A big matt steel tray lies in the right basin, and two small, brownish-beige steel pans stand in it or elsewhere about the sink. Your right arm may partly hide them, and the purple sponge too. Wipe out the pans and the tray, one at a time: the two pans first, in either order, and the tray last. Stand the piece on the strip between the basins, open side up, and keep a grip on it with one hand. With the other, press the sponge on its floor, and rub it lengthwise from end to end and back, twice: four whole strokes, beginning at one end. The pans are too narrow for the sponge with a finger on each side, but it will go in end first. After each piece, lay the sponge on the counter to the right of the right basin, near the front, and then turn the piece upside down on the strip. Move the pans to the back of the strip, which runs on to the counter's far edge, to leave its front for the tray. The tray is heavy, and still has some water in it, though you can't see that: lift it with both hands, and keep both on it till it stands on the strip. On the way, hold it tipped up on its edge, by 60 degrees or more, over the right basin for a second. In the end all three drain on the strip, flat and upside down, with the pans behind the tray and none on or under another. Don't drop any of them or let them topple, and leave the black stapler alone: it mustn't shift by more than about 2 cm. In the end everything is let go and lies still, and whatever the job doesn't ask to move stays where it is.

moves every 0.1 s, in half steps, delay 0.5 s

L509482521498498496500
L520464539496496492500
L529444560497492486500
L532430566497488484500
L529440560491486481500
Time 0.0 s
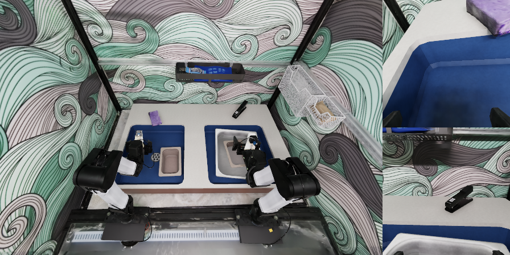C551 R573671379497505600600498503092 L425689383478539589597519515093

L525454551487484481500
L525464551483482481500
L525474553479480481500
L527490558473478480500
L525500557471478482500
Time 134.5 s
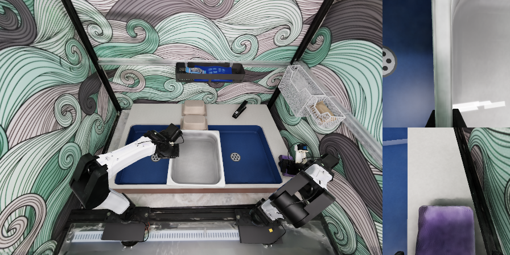C551 R630686343508579560599500487082 L478679355515594531599484499014

R492516494496502504460 L498504498
R494510496496502502460 L498504498
R498506498498502502460 L498504498
R498506498498502502460 L498504498
R498504498498500502460 L498504498
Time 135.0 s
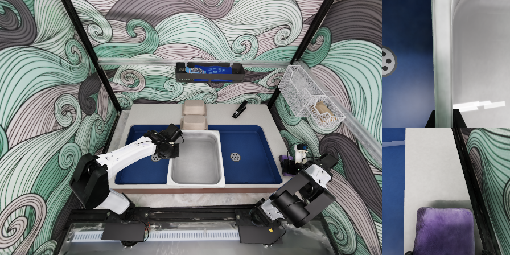C551 R630687343508579561599500487071 L478679355515594531599484499014

R498504498498500502460 L498504498
R490468495498498502490 L498504498
R482432495498494500490 L498504498
R452426491498484500490 L498504498
R428432492502472498490 L498504498
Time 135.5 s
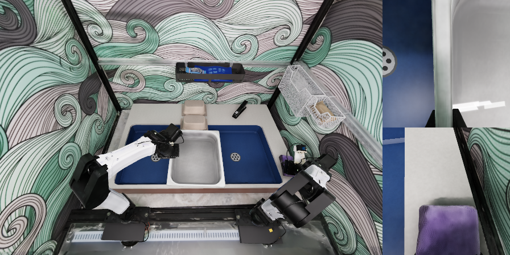C551 R630687343508579560599500486052 L478679355515594531599484499014

R414454489502468498490 L498504498
R406466489502462500490 L498504498
R402470491502460500490 L498504498
R400472490504458502490 L498504498
R398472488504458502490 L498504498
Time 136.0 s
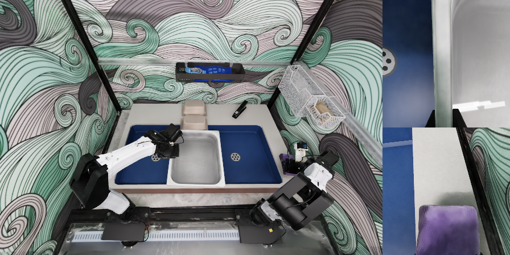C551 R625680342506580559599500490052 L478679355515594531599484499014

R397472488504458504490 L498504498
R398472488504460504490 L498504498
R398472488504460504490 L498504498
R400470488504460504490 L498504498
R404468489504460504490 L498504498
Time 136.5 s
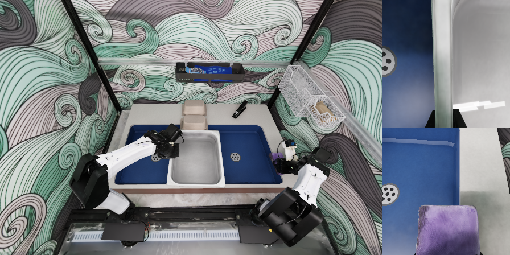C551 R609676341494581558599499512052 L478679355515594531599484499014

R404466491504462504490 L498504498
R406460493506462502490 L498504498
R410456495506464502490 L498504498
R414454495506468502490 L498504498
R416456495506470502490 L498504498
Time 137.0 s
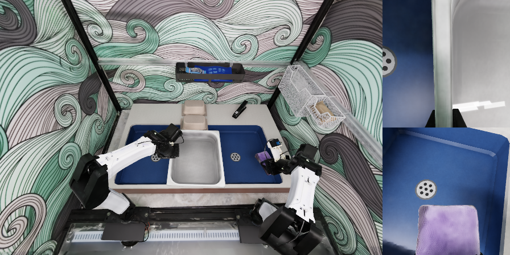C551 R590673339479581554593500536052 L478679355515594531599484499014

R420458496506472502490 L498504498
R420458496506474502490 L498504498
R420458498506474500490 L498504498
R422458502506474502490 L498504498
R424460506508474502490 L498504498
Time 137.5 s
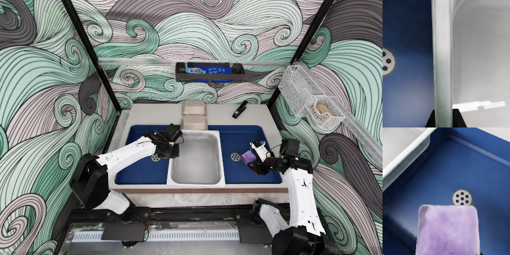C551 R570670337464581545579501561052 L478679355515594531599484499014

R421462512510474503490 L498504498
R421466512510474503490 L498504498
R419464513510472505490 L498504498
R417464515512472507490 L498504498
R419462515514472509490 L498504498
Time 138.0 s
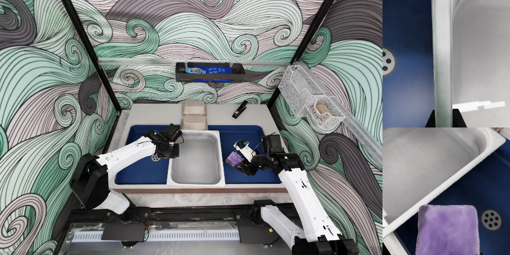C551 R553666334454582535563502578052 L478679355515594531599484499014

R415466513514470509490 L498504498
R411468513512468509490 L498504498
R417470513512470509490 L498504498
R415472511511468511490 L498504498
R411476509511464511490 L498504498
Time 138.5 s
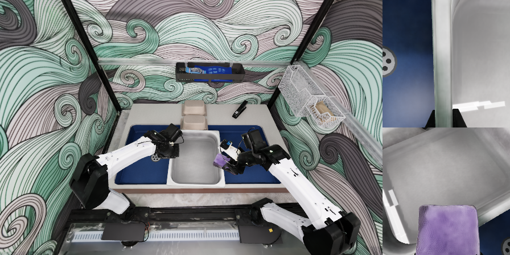C551 R537666333449583521543504590052 L478679355515594531599484499014

R417476507511464513490 L498504498
R420488504511464513490 L498504498
R426496498511466515490 L498504498
R434494498511468515490 L498504498
R452500497509478515490 L498504498
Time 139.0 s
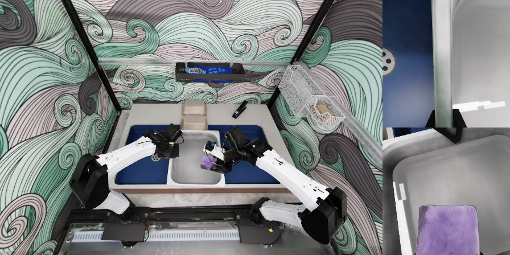C551 R522668332446584510525504597052 L478679355515594531599484499014

R468504498509486515490 L498504498
R478508497507490512490 L498504498
R482510493505490510490 L498504498
R482502497505492512490 L498504498
R482500497505492512490 L498504498
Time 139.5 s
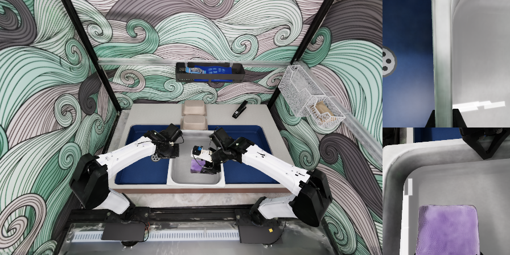C551 R511673331445583501508504600052 L478679355515594531599484499014

R484500497505492510490 L498504498
R484498497505494510490 L498504498
R484498497505494510490 L498504498
R486496497503494510490 L498504498
R488490499503494510490 L498504498
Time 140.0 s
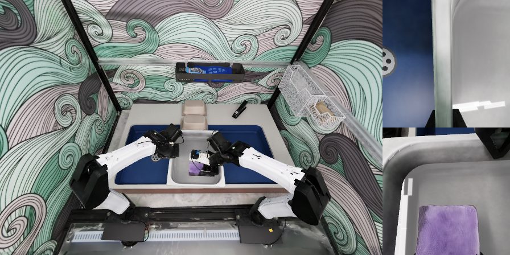C551 R510678329444583501506503600052 L478679355515594531599484499014

R488484501503496510490 L498504498
R488484501504496508490 L498504498
R488484501504496508490 L498504498
R488484499504496508490 L498504498
R490484499502496508490 L498504498
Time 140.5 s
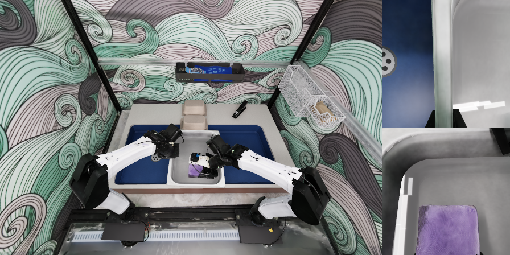C551 R509681328443582501504502600052 L478679355515594531599484499014

R492486500502496506490 L498504498
R496488500 L498504498
R498490502 L498504498
R498490504 L498504498
R498492504 L498504498
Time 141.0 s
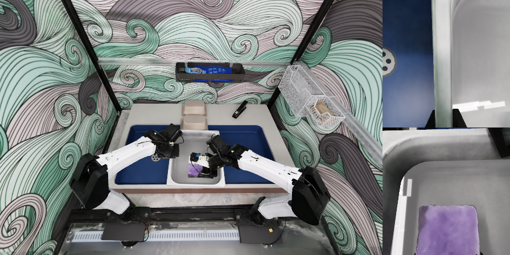C551 R508680329442581501504502600052 L478679355515594531599484499014

R498492504 L498504498
R500492504 L498504498
R500494504 L498504498
R500496504 L498504498
R500498504 L498504498
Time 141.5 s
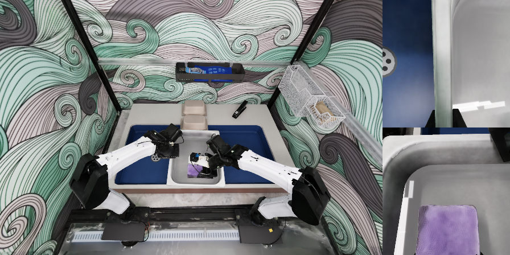C551 R508680328441581500502502600052 L478679355515594531599484499014

R500498502 L498504498
L498504498
L498504498
L498504498
L498504498
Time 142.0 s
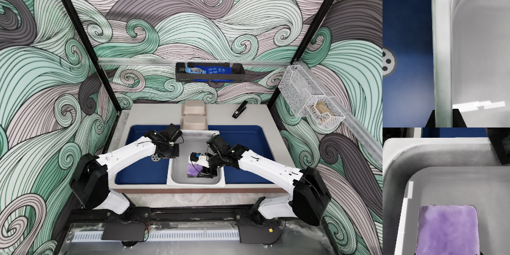C551 R508679328440580500502501600052 L478679355515594531599484499014

R501530486496500498490 L498504498
R501558474492498496490 L498504498
R504576466490498495490 L498504498
R504574462490498493490 L498504498
R500558468492500496490 L498504498
R497536510502502498490 L498504498
R506530544508504494490 L498504498
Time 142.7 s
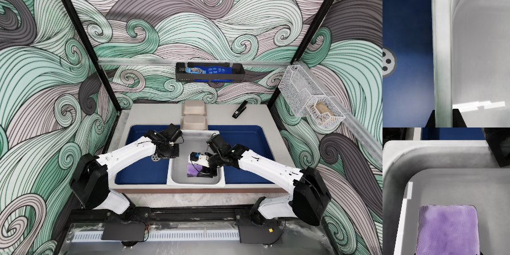C551 R507680328440580501501500600052 L478679355515594531599484499014

R511528559512504493490 L498504498
R512526579510504493490 L498504498
R513528591509504490490 L498504498
R512528601507502490490 L498504498
R514530599507500488490 L498504498
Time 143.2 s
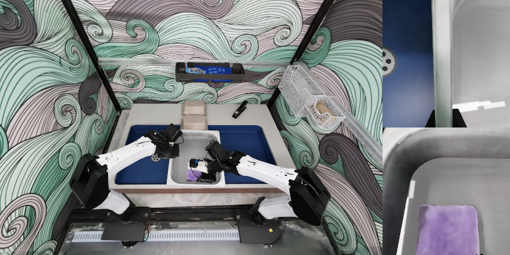C551 R506686325438579498499501600052 L478679355515594531599484499014

R515530591505498488490 L498504498
R515530583501496490490 L498504498
R515530581499496490490 L498504498
R518532579497496490490 L498504498
R516532575495496490490 L498504498
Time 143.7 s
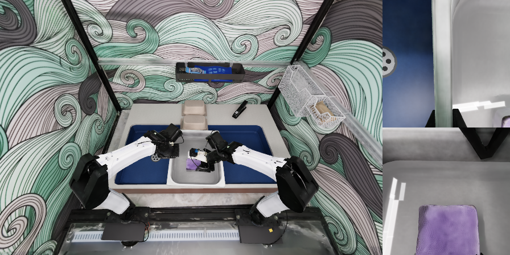C551 R506686343438578504503497600052 L478679355515594531599484499014

R516532573492496492490 L498504498
R516532571490498491490 L498504498
R516532569488498491490 L498504498
R512534505476496493490 L498504498
R511536449466496492490 L496506496
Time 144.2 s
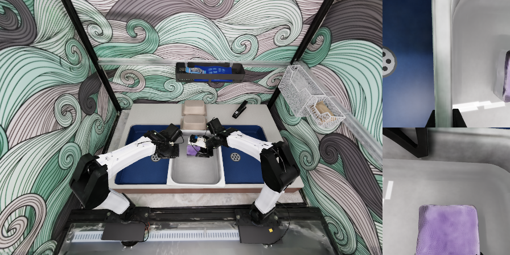C551 R507685363439579508502492600052 L478679355515594531599484499014

R513538417462498494490 L494506492496502504490
R510538392464498494490 L494506492496502504490
R511532378470500494490 L494506492496502504490
R510530366476500493490 L494506492
R505530370480500493490 L494506492
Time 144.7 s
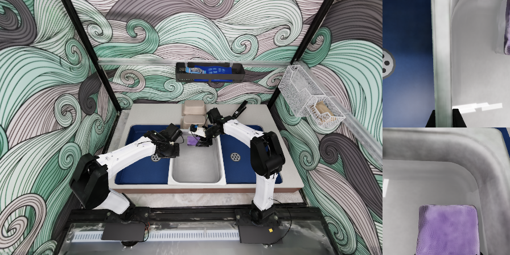C551 R507685374440580505501495600052 L478679355516593533599483500013

R507530378482502491490 L494506492
R508532386482504491490 L494506492
R510532388482506491490 L494504494
R512532391484508491490 L496504496
R512532391485508489490 L496504496
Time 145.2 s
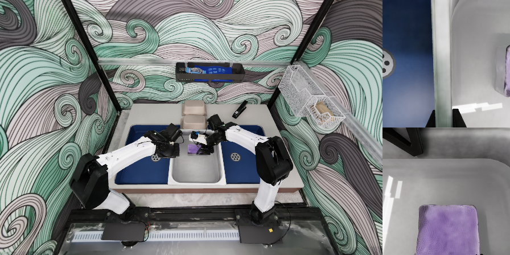C551 R507686357438579497499502600052 L478679355516593533599483500013

R512532391483508489490 L496504496
R514532393483508489490 L496504496
R516532397485510489490 L496504496
R518532457497510488490 L496504496
R519532519509512488490 L496504496
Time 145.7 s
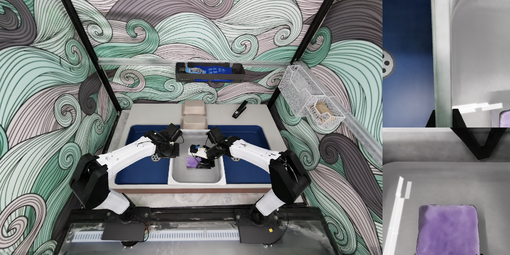C551 R506686337438578496497503600052 L478679355516593533599483500013

R518534563517512489490 L496504496
R515532585515508489490 L496504496
R513528597511506491490 L496504496
R514528605509502488490 L496504496
R516528599507500488490 L496502496
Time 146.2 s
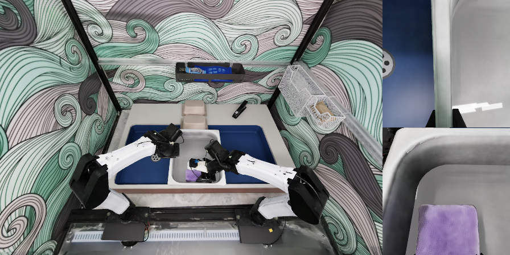C551 R506686325438578497497502600052 L478679355516593533599483500013

R517530593505498488490 L496504496
R517530585501498488490 L496504496
R518532579497498490490 L496502496
R518532577495496490490 L496504496
R516532573493496490490 L496502496
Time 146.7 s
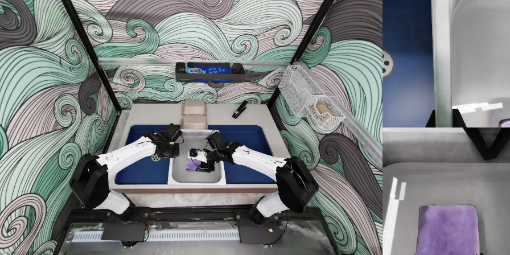C551 R506686343438578504502496600052 L478679355516593533599483500013

R516532573491498489490 L496502496
R516532569490498491490 L496502496
R516534567488498491490 L496502496
R514534505476498493490 L498502496
R511536445464496492490 L498502496
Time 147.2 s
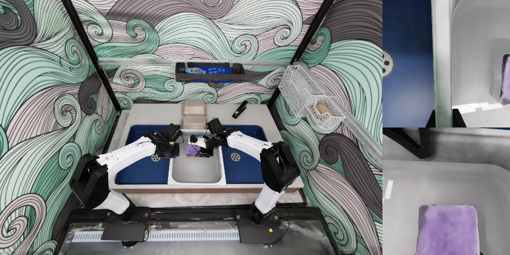C551 R507685363439579508502492600052 L478679355516593533599483500013

R511538414460498494490 L496502494
R508536392464498494490 L496502494
R509534376470500494490 L496504494
R508532364476498493490 L498502494
R505530368480500493490 L496502496
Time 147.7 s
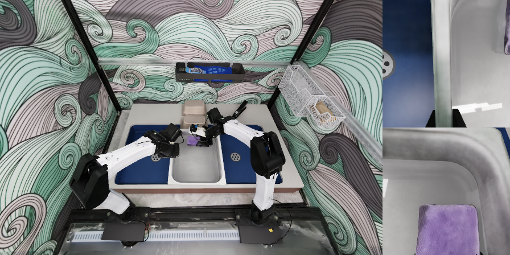C551 R507685374440580505501495600052 L478679356516593533598483500013

R507530378482502491490 L496502496
R510530386482504491490 L498502496
R510532388482506491490 L498502496
R512532393485506489490 L498502496
R512532393485508489490 L498502496
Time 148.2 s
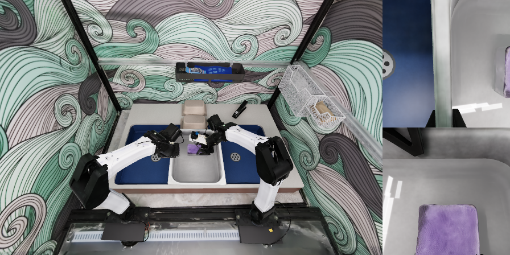C551 R507686357438579497499502600052 L478679356516593533598483500013

R512532391485508489490 L498502496
R514532393485508489490 L498502496
R516532395485510489490 L498502496
R517508443489510489490 L498502496
R519486491495512490490 L498502496
